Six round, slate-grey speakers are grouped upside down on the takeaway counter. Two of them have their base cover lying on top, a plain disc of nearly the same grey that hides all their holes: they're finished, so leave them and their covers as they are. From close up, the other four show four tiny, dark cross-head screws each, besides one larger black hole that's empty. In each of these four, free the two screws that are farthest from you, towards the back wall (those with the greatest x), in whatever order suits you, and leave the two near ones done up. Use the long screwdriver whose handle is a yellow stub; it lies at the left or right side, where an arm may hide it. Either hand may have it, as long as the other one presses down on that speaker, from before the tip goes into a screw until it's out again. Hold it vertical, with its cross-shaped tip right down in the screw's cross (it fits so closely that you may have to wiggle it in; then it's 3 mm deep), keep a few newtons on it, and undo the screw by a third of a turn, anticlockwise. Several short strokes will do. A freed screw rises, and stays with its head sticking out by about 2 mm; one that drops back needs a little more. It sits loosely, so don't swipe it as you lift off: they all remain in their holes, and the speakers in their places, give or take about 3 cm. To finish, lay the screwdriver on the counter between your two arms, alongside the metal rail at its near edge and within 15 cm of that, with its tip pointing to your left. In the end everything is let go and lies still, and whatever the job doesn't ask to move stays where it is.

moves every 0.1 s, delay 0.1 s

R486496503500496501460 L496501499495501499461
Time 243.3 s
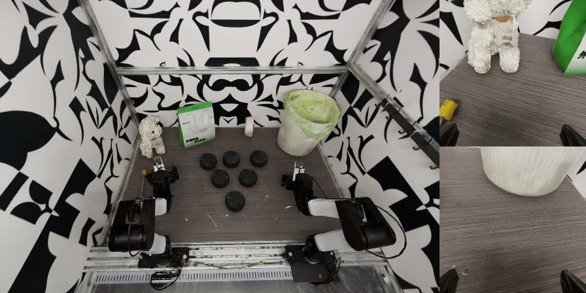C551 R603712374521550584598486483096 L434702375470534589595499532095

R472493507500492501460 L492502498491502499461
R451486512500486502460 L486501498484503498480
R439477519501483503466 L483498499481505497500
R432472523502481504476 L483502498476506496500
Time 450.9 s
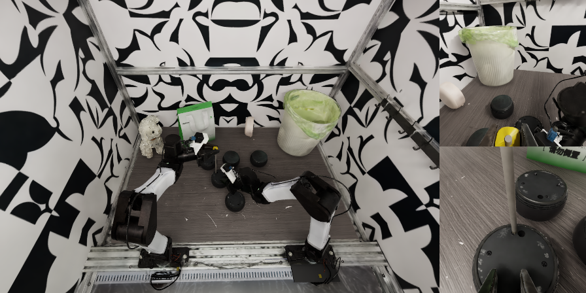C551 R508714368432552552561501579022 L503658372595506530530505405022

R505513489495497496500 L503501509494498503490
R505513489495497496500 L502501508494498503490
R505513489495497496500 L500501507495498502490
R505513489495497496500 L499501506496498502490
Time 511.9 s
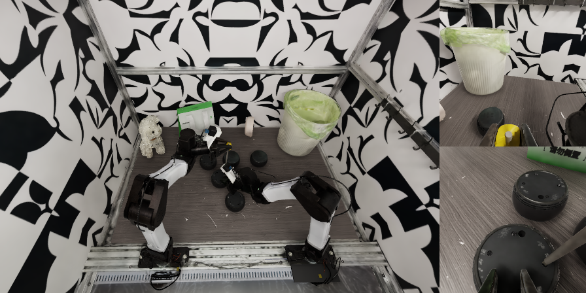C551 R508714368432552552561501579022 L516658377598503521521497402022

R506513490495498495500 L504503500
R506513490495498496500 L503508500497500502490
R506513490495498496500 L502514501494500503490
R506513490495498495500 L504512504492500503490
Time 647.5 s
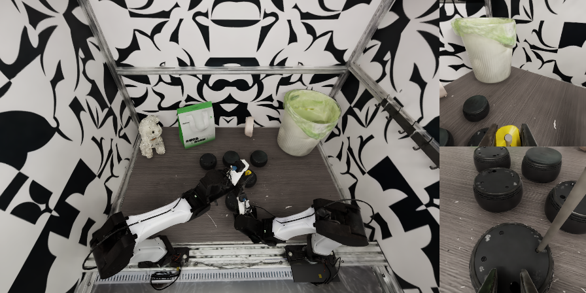C551 R526714336471548582594500534022 L535658343582512556556502417022

R511516494496497491500 L498503499
R511516494496497491500 L498503499
R511516494496497491500 L498503499
R511516494496497491500 L499503500
R511516494496497491500 L500503500
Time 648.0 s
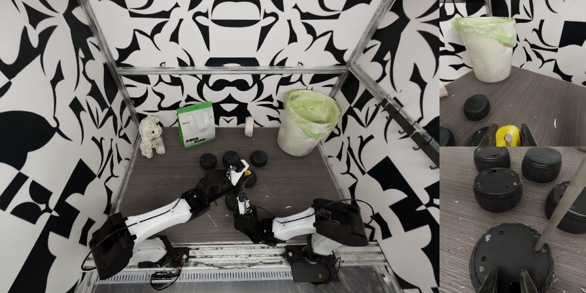C551 R526714336471548582594500534022 L534658342582512556556503417022

R511516494496497491500 L500503500
R511516494496497491500 L500503500
R510516494496497491500 L500503500
R511516494496497491500 L500503500
R511516494496497491500 L500503500
R511516494496497491500 L500502500
R511516494496497491500 L500502500
R511516494496497491500 L500502500
R511516494496497491500 L500502500
R511516494496497491500 L500502500
R511516494496497491500 L500502500
R511516494496497491500 L500502500
R511516494496497491500 L500502500
R511516494496497491500 L500502500
R511516494496497491500 L499501498501500500490
R511516494496497491500 L498499497502500500490
R511516494496497491500 L497500493504500499490
R511516494496497491500 L497500491505500499490
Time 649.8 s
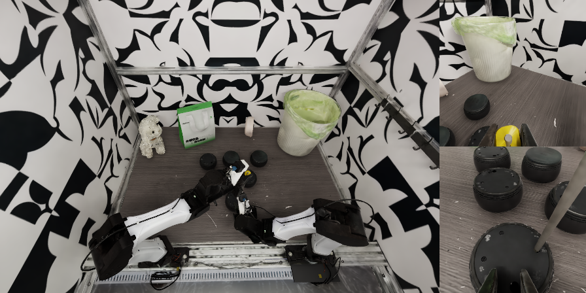C551 R526714336471548582594500534022 L534658342582513556556503417022

R511516494496497491500 L498500492505500499490
R511516494496497491500 L499500493505500498490
R511516494496497491500 L499500493505500498490
R511516494496497491500 L499500494504500498490
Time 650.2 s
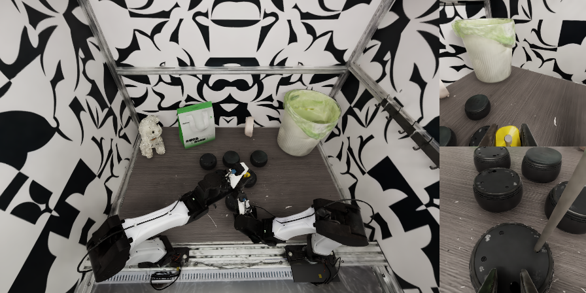C551 R526714336471548582594500534022 L533659340582511556556506417022

R511516494496497491500 L500500497503500498490
R511516494496497491500 L501500499503500498490
R511516494496497491500
R511516494496497491500 L501500500
R511516494496497491500 L502500500
R511516494496497491500 L502500501
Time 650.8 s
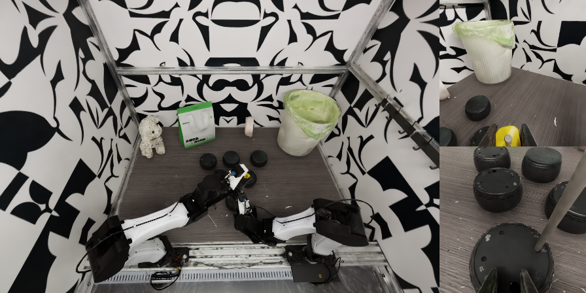C551 R526714336471548582594500534022 L533659339582510556556507417022

R511516494496497491500 L501499503
R511516494496497491500 L501499503
R511516494496497491500 L500497502
R511516494496497491500 L501497501
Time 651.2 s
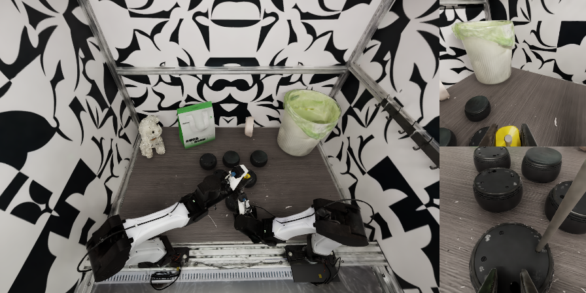C551 R526714336471548582594499534022 L533659339582509556556507417022

R511516494496497491500 L501497501
R511516494496497491500 L501497502
R511516494496497491500 L501497502
R511516494496497491500 L501497501
R511516494496497491500 L501497501
R511516494496497491500 L500497501
R511516494496497491500 L500497501
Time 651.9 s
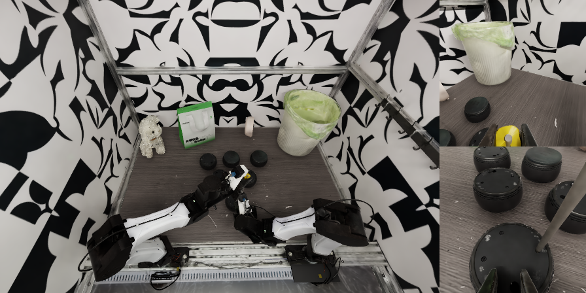C551 R526714336471548582594499534022 L534659339582508556555507417022

R511516494496497491500 L500497501
R511516494496497491500 L499497501
R511516494496497491500 L499497501
R511516494496497491500 L499497501
R511516494496497491500 L499497501
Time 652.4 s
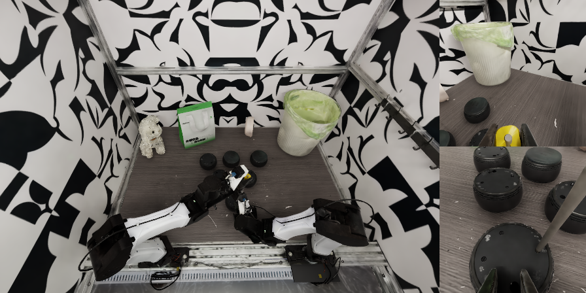C551 R526714336471548582594499534022 L534659339583508555555508417022

R511516494496497491500 L499497501
R511516494496497491500 L499497501
R511516494496497491500 L499497501
R511516494496497491500 L499497501
R511516494496497491500 L499498501
R511516494496497491500 L499497501
R511516494496497491500 L499498501
R511516494496497491500 L499498501
R511516494496497491500 L499498501
R511516494496497491500 L500498501
R511516494496497491500 L500498501
R511516494496497491500 L500498500
R511516494496497491500 L500513499495500503490
R511516494496497491500 L501529497490500507490
R511516494496497491500 L501534498487500508490
R511516494496497491500 L500539499485500510490
R511516494496497491500 L499539503485499510490
R511516494496497491500 L498539506484498510490
R511516494496497491500 L497538508485490510490
R511516494496497491500 L495538509486483510490
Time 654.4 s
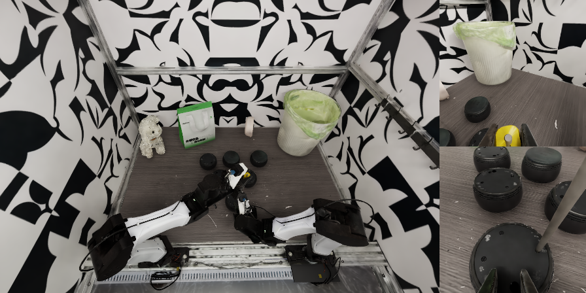C551 R526714336471548582594499534022 L533659341581509557557504418022

R511516494496497491500 L493537508488476511490
R511516494496497491500 L492536509490471511490
R511516494496497491500 L491534507491469511490
R511516494496497491500 L489532506492468510490
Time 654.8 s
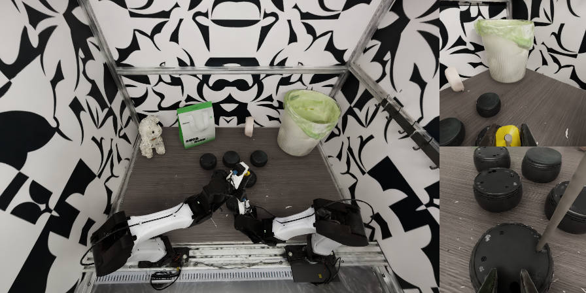C551 R526714336471548582594499534022 L533659343567510574574502433022

R511516494496497491500 L488530504493468510490
R511516494496497491500 L488528503494468509490
R511516494496497491500 L488527501495469509490
R511516494496497491500 L488525500495469509490
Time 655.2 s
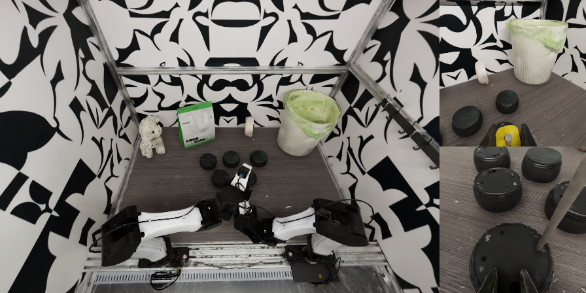C551 R526714336471548582594499534022 L533659344543510590590502456022

R511516494496497491500 L490523499496470508490
R510516494496497491500 L491522498496472508490
R511516494496497491500 L496521496496478508490
R511516494496497491500 L500519495496483507490
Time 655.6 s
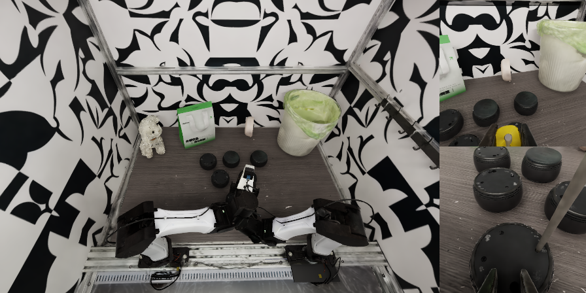C551 R526714336471548582594499534022 L533659345518510598598501482022

R511516495496497491500 L500514494497489505490
R511516494496497491500 L499510494498494503490
R510516494496497491500 L499495494498497500490
R510516494496497491500 L500480494499498498490
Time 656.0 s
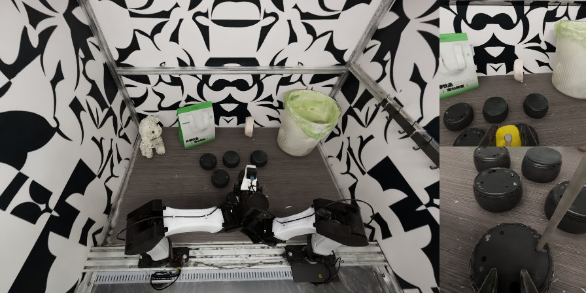C551 R526714336471548582594499534022 L532659345508510599600501492022

R511516494496497491500 L502478494499499499490
R511516494496497491500 L501480494499500500490
R510516494496497491500 L506486492499510500490
R511516494496497491500 L511488491498519500490
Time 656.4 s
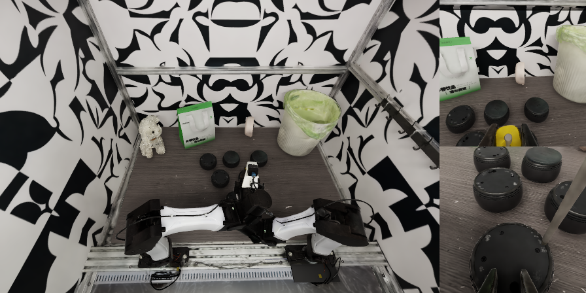C551 R526714336471548582594499534022 L532654345507510599600501493022

R510516494496497491500 L513491489499529500490
R511516494496497491500 L515496488499536500490
R511516494496497491500 L515501488499539501490
R511516495496497491500 L517501486499541501490
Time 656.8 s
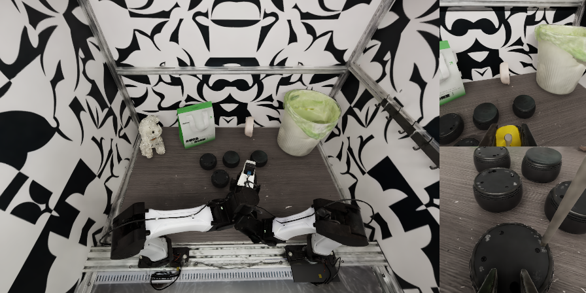C551 R526714336471548582594499534022 L532653345532511594595501468022

R511516495496497491500 L519500483498542500490
R510516494496497491500 L519501480498543499490
R510516494496497491500 L519501478498544499490
R510516494496497491500 L518503475498545499490
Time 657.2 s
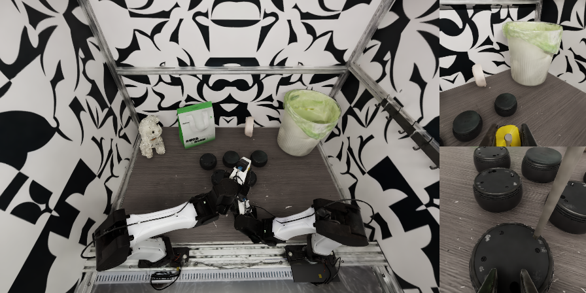C551 R526714336471548582594499534022 L532653345560512579579502439022

R510516494496497491500 L517501473498545499490
R510516494496497491500 L515500471498546499490
R511516494496497491500 L513499469498546499490
R511516494496497491500 L511500468498546499490
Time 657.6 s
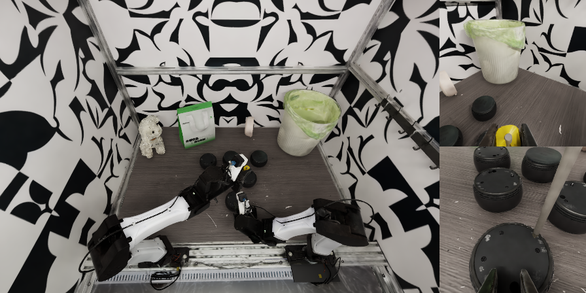C551 R526714336471548582594499534022 L532654345583512554554501416022

R510515494496497491500 L511501469497546499490
R510516494496497491500 L510501470497545499490
R511516495496497491500 L508495474498544498490
R511516495496497491500 L505492475500542498490
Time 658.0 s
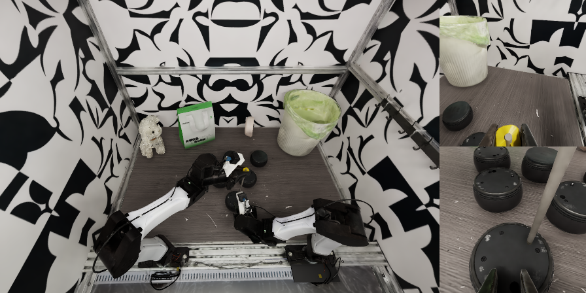C551 R526714336471548582594499534022 L532657343597514522522500402022

R510516494496497491500 L504497481499535498490
R510516494496497491500 L503505485498528499490
R510516494496497491500 L503506484497520500490
R510516494496497491500 L503503485496514500490
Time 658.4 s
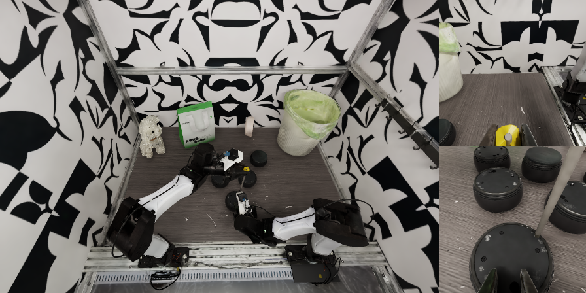C551 R526714336471548582594499534022 L532658344599512498498503400022

R510516494496497491500 L502498485496510500490
R510516494496497491500 L502498488495507501490
R511516495496497491500 L502498490494506501490
R511516495496497491500 L502498491494505501490
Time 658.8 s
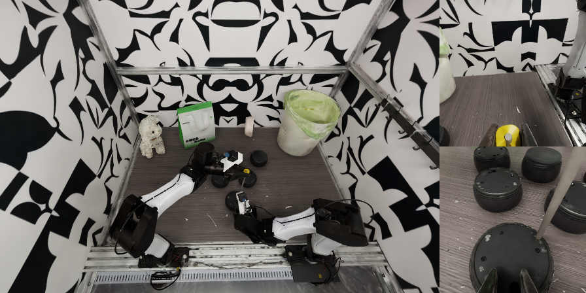C551 R526714336471548582594499534022 L532658342599512494494504400022

R510516494496497491500 L502498493495504501490
R510516494496497491500 L502499494496503501490
R510516494496497491500 L502500496497502501490
R510516494496497491500 L501501498
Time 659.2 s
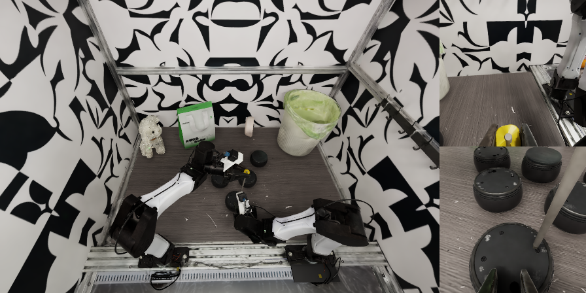C551 R526714336471548582594499534022 L532657341599512491491501400022

R510516494496497491500
R510516494496497491500
R511516495496497491500
R511516494496497491500
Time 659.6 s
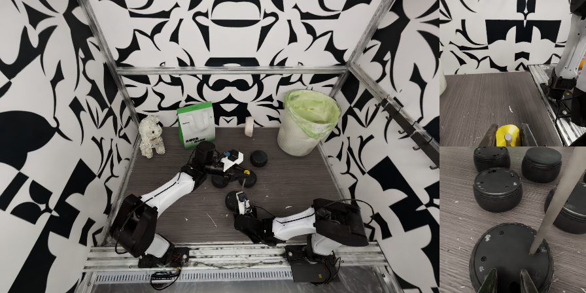C551 R526714336471548582594499534022 L533657340599512490490499401022

R510516494496497491500
R510516494496497491500
R511516494496497491500
R511516494496497491500 L499500500502500498490
R510516494496497491500 L498500499503499497490
R511516494496497491500 L500500500503500497490
R511516494496497491500 L502503501
R511516495496497491500 L502505500
R511516494496497491500 L502506500
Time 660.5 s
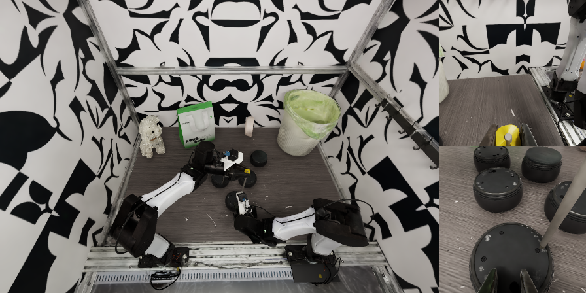C551 R526714336471548582594499534022 L533656341599510490490503401022

R510516494496497491500 L500505499
R510516494496497491500 L500504499
R511516494496497491500 L499504499
R511516494496497491500 L499504499
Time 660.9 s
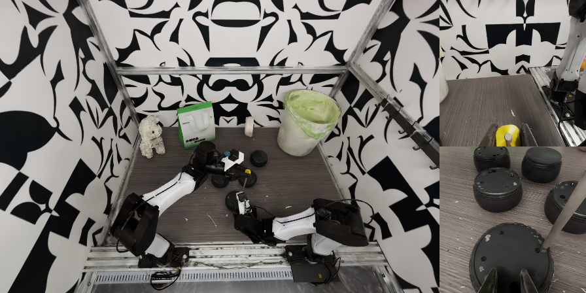C551 R526714336471548582594499534022 L534656341599510490490503401022

R510516494496497491500 L499506499
R510516494496497491500 L499508499
R510516494496497491500 L499513500496499503490
R511516495496497491500 L499516500494499504490
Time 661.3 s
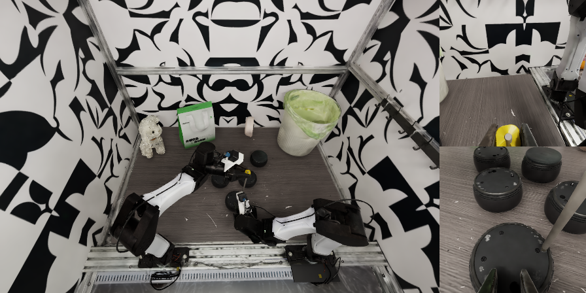C551 R526714336471548582594499534022 L533657340599510490490503401022

R511516495496497491500 L504513503493499505490
R510516494496497491500 L508510506492500507490
R510516494496497491500 L500506512492500501490
R510516494496497491500 L490503516492499496490
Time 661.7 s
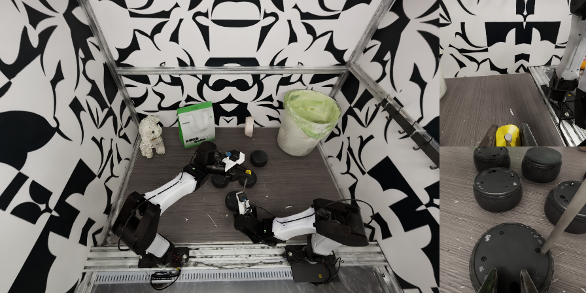C551 R526714336471548582594499534022 L535658342599511489489499401022

R510516494496497491500 L482509504497498495490
R510516494496497491500 L479514493503497496490
R511516494496497491500 L492519482505497504490
R511516494496497491500 L504524479504497512490
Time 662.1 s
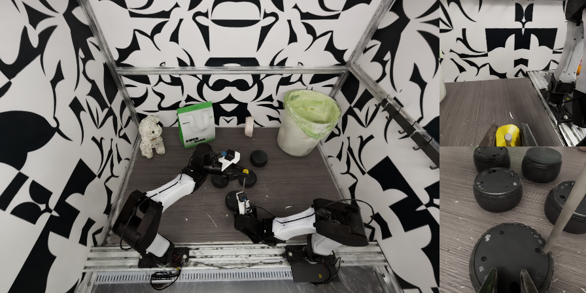C551 R526714336471548582594499534022 L530658340599504488488504401022

R510516494496497491500 L515520491498497516490
R510516494496497491500 L521516501492498518490
R511516494496497491500 L512509520487498511490
R511516495496497491500 L502503532486497504490
